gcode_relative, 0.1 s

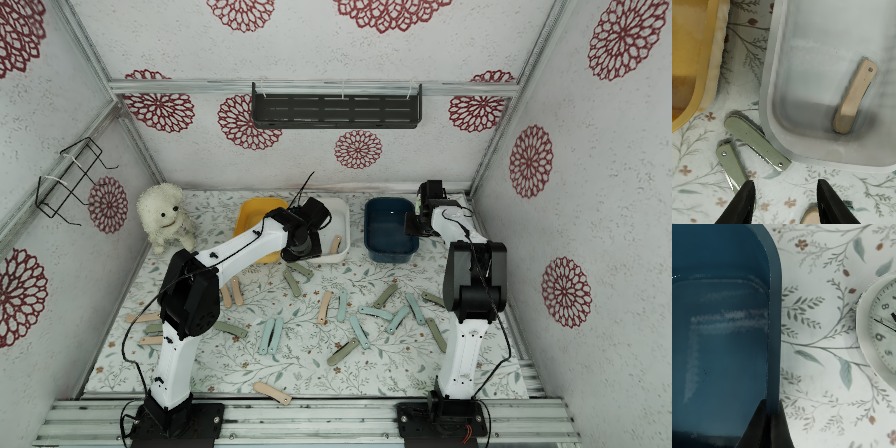R 505 -315 86, 46 1 -89, -9 -99 -5, 5. L 407 27 101, 36 -4 -93, 16 -98 10, 43. Camera -125 -53 879, 64 -1 -77, -1 -100 1

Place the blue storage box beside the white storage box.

T1 G91 G1 X0.9 Y0.5 Z-0.1 A0.0 B0.2 C0.3 S0.0
T2 G91 G1 X-3.6 Y3.2 Z-3.3 A0.2 B0.3 C1.3 S43.9
